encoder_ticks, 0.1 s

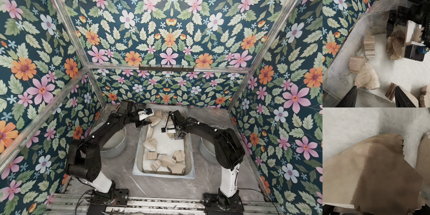R joints 35 112 83 -35 13 -65, 404 -69 87, 46 5 -89, 88 12 46, 91. L joints -10 91 68 -21 38 53, 395 126 215, 43 -71 -56, -90 -29 -33, 52. Camera -118 34 865, 69 2 -72, 4 -100 1
2447,3327,2992,1654,2201,1305,91,1937,3079,2827,1809,2480,2650,52

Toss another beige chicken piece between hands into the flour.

2446,3325,2989,1658,2193,1304,92,1937,3079,2827,1809,2480,2650,53
